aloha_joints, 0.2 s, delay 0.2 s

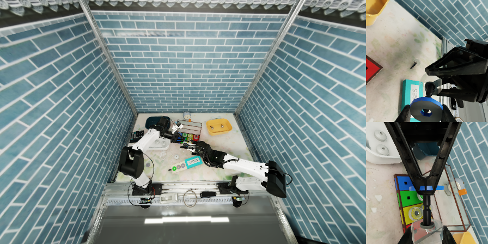R joints 58 74 48 -2 24 -37, 263 -6 203, 76 46 -45, 63 -37 68, 31. L joints -18 96 74 -45 67 23, 280 49 217, -15 -92 -36, -76 -13 63, 33. Camera -107 61 891, 63 -1 -77, -1 -100 1
[-0.314, 1.668, 1.283, -0.790, 1.175, 0.396, 0.36, 1.019, 1.300, 0.831, -0.043, 0.420, -0.654, 0.33]

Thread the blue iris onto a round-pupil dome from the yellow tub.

[-0.341, 1.660, 1.258, -0.713, 1.165, 0.320, 0.25, 1.019, 1.300, 0.831, -0.042, 0.420, -0.654, 0.21]
